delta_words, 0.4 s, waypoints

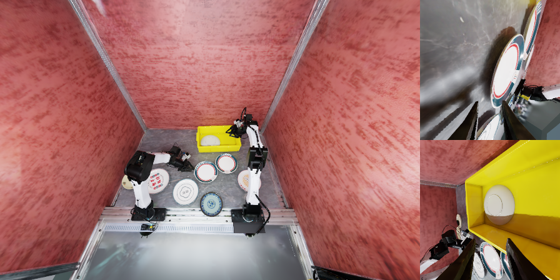R 158 747 673, -70 64 31, 68 74 1, 43. L -133 891 430, 78 62 -11, 61 -79 -5, 35. Camera 924, 1 78 63, 100 -1 0

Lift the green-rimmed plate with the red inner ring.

R down 2 tipaway 0 close 1 L right 16 down 18 away 3 tipaway 2 close 5
